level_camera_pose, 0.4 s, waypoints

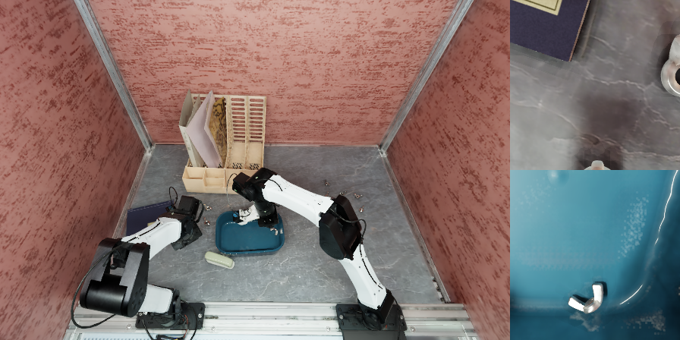R 55 811 422, 19 98 5, -13 -3 99, 32. L -249 874 385, -19 95 26, 82 1 57, 22. Camera 896, 0 78 63, 100 0 0
R514703355519598505487497599032 L438719346481595526582501557022

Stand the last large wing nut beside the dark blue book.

R513709357510599503492498600024 L438720347481595526582501557018
